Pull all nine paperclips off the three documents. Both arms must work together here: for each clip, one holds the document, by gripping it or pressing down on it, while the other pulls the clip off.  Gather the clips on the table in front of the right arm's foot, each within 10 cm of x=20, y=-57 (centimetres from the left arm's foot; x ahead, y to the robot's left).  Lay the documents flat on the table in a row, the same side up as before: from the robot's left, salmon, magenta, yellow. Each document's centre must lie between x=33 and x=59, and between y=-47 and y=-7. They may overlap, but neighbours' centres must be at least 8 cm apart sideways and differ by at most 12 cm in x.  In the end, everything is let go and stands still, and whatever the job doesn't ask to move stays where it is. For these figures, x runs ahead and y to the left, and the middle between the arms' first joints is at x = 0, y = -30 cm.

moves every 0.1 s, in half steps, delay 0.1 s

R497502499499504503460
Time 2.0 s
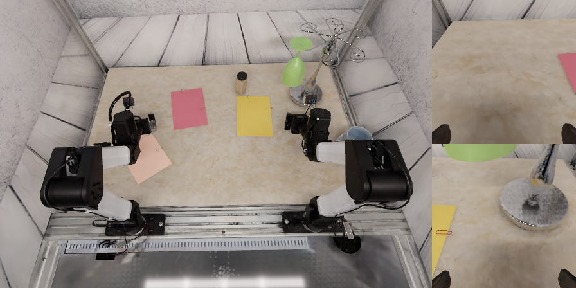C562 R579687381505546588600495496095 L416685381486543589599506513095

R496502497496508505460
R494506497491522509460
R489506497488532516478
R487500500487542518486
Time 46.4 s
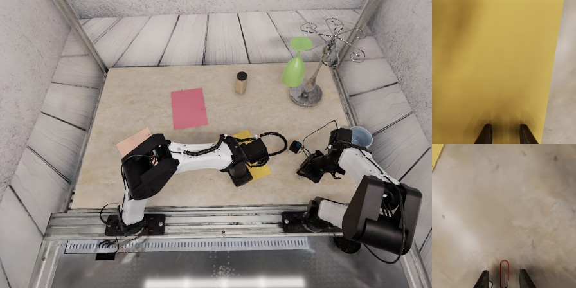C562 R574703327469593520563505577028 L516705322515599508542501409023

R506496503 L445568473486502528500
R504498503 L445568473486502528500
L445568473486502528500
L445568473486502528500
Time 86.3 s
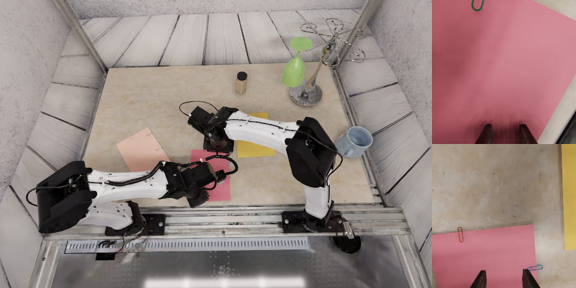C562 R495691346497597523600505491033 L482705306524596515544503410022

R472528511502500487500 L511520492497506495500
R466530514503500489500 L510520493495506496500
R469532510504500491500 L507522492495506496500
R477528508504500491500 L506524490495506498500
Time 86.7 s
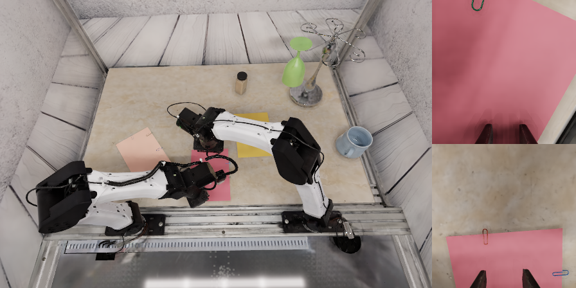C562 R487692346498597524600504494033 L482705306524596515544503410022

R485528510504502491500 L503524489495506498500
R490528510502502492500 L501524488494506501500
R492530511502504492500 L498526488494506501500
R493530508501504490500 L495526487494506501500
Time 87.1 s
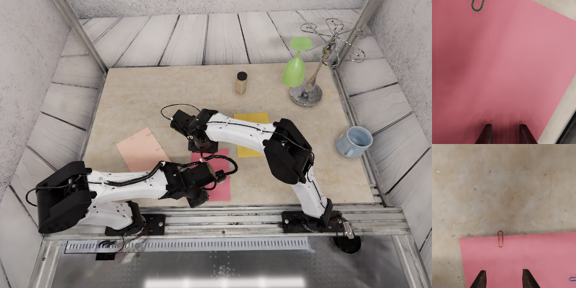C562 R483694347498597524600504495033 L482705306524596515543503410022

R493530508502504492500 L494528485493506504500
R499526507502502492500 L491530482491506505500
R506524506502502492500 L488532482491506505500
R507522508502502492500 L488532482491506505500
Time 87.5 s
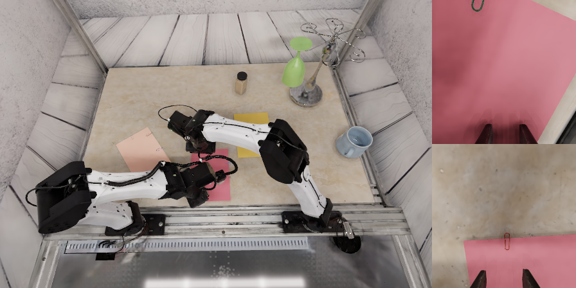C562 R481695347498597524600503495033 L482705306525596516543503410022

R507522508502502492500 L488532482491506505500
R507522508502502492500 L488532482492506507500
R507522508502502492500 L488532482492506507500
R507522508502502492500 L488532482492506507500
R507518505501502493500 L488532482491506505500
R506510503 L488532482491506505500
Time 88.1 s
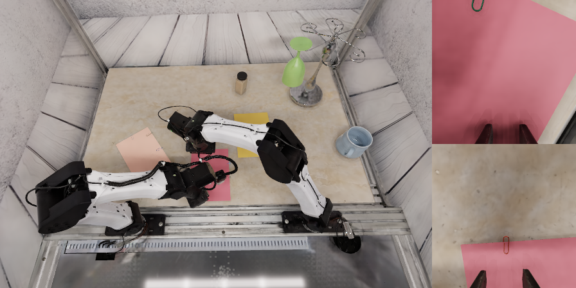C562 R482697348500597525600501495033 L482705306525596516543503410022

R504502503 L488532482492506507500
R502498504 L488532482492506507500
R501498502 L488532482492506507500
L488532482492506507500
L488532482492504507500
L488532482492506507500
L488532482491506505500
R500510504 L488532482491506505500
R499522507502498499500 L488532482492504507500
R499530507 L486532483490504507500
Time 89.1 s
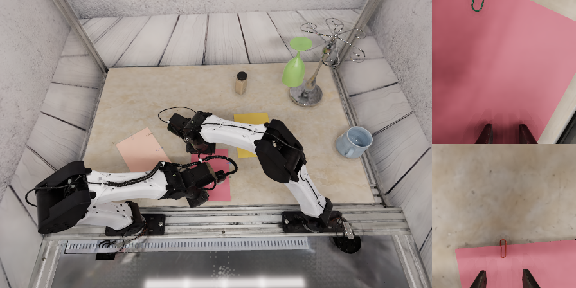C562 R482698348502597525600500494033 L482705306525596516543504410022

R504536507 L486532483490506507500
R505536504499496498500 L488532482492506507500
R506530503 L488532482492504507500
R506530503 L486532483490504507500
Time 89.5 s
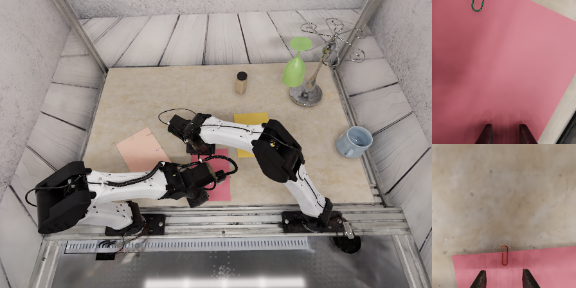C562 R482701348502597525600499494033 L482705306525596516543504410022

R508530502 L488532482490506507500
R510534501 L488532482489506506500
R509536500 L488532482490506507500
R507530501 L488532482492504507500
